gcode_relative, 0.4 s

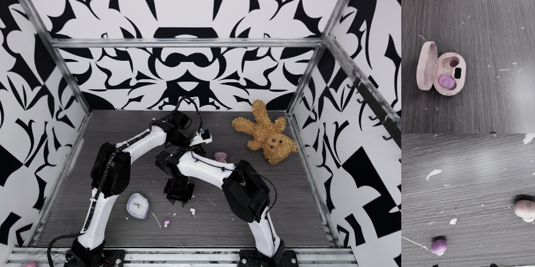R 188 18 71, -27 9 -96, -21 -98 -3, 35. L 390 -75 99, -12 -74 -67, -99 2 15, 25. Camera -116 -61 891, 62 -1 -78, 0 -100 1

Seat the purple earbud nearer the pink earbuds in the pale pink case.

T1 G91 G1 X-20.2 Y25.5 Z-8.0 A0.2 B1.8 C12.9 S35.8
T2 G91 G1 X-6.5 Y35.7 Z24.6 A6.8 B7.8 C10.5 S24.4
